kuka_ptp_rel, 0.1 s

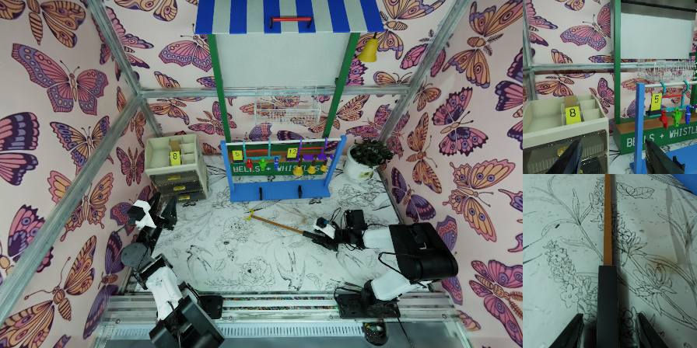R joints 4 92 24 6 -45 -54, 257 -168 20, 28 73 -62, 93 -36 1, 42. L joints 45 49 15 62 58 -24, 260 367 324, 93 -25 26, -26 -97 -1, 50. Camera -115 62 903, 63 0 -78, -1 -100 -1

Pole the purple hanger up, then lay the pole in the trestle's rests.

R: PTP_REL {A1 -0.01, A2 0.07, A3 -0.17, A4 0.01, A5 -0.07, A6 0.00}
L: PTP_REL {A1 -0.07, A2 0.00, A3 0.09, A4 -0.28, A5 -0.03, A6 0.11}
L: GRIP(50.2)
